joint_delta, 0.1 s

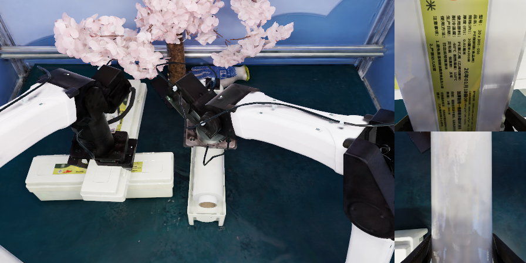R joints 47 106 85 -45 23 45, 344 -38 138, 53 -1 -85, -5 -100 -2, 66. L joints -24 90 74 -68 -2 -21, 266 185 137, 8 0 -100, -6 -100 0, 86. Camera -127 -5 739, 63 -1 -78, -1 -100 0

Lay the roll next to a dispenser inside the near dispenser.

R500511480533502498459 L500500500500500500458
